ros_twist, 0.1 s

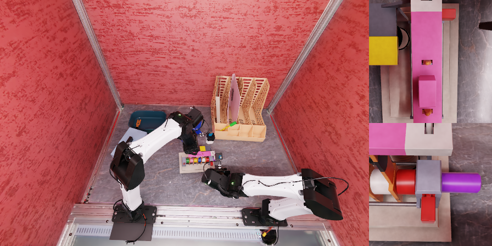R 201 -82 85, 73 5 -68, 9 -100 1, 34. L 263 31 180, 2 -33 -95, -100 -9 1, 42. Camera -135 86 872, 63 0 -77, 2 -100 2

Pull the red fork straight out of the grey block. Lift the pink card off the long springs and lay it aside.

right_twist: {linear: {x: 0.000, y: 0.000, z: 0.000}, angular: {x: 0.00, y: 0.00, z: 0.00}}
right_gripper: {position: 0.034}
left_twist: {linear: {x: 0.007, y: -0.016, z: -0.007}, angular: {x: -0.02, y: 0.00, z: 0.04}}
left_gripper: {position: 0.041}
